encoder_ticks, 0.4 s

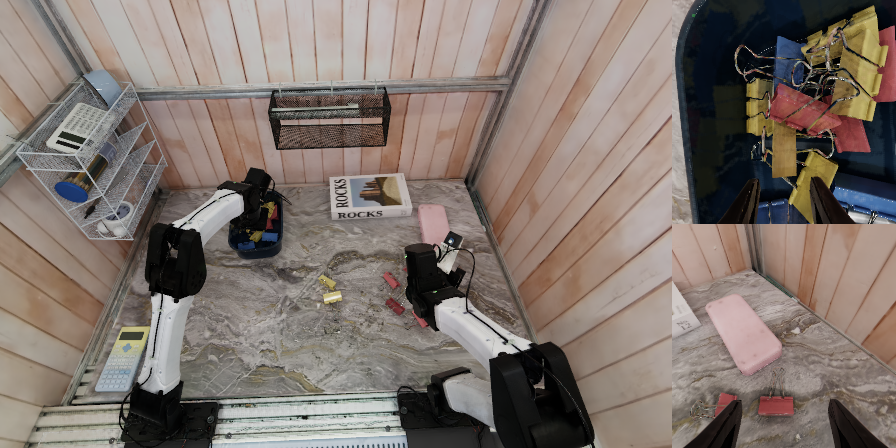R joints 12 66 27 0 46 28, 309 -358 134, 68 -57 -46, -64 -77 1, 62. L joints -18 137 119 -53 -19 -11, 529 188 57, 39 23 -89, -2 -97 -25, 34. Camera -142 -72 857, 64 -1 -77, -4 -100 -2
2188,2798,2356,2053,2566,2368,62,1841,3611,3398,1444,1828,1921,34

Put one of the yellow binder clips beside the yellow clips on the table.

2188,2798,2356,2053,2566,2368,62,1846,3624,3392,1466,1829,1927,33
